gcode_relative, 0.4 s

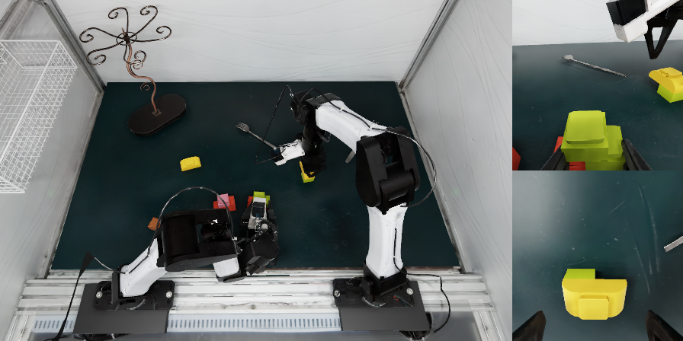R 369 -168 65, -1 -1 -100, 98 18 -2, 83. L 241 -22 41, 98 -11 -13, -12 -99 -1, 46. Camera -115 -15 861, 50 1 -87, -1 -100 -1

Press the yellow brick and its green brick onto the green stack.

T1 G91 G1 X-0.9 Y-1.8 Z-22.4 A0.1 B-0.1 C-0.5 S84.1
T2 G91 G1 X0.0 Y0.0 Z0.0 A0.0 B0.0 C0.0 S41.6
